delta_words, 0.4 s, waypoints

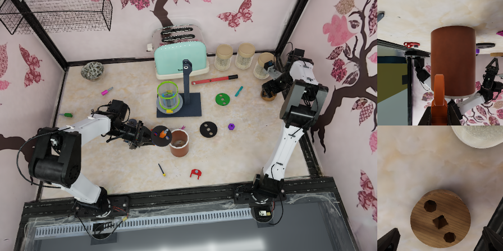R 389 867 627, -12 97 23, 89 0 45, 95. L -139 803 342, 90 42 -14, 16 0 99, 14. Camera 915, -1 89 45, 100 1 0

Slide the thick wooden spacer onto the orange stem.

R left 1 down 20 away 5 tipaway 0 open 1 L right 0 tipaway 0 close 14
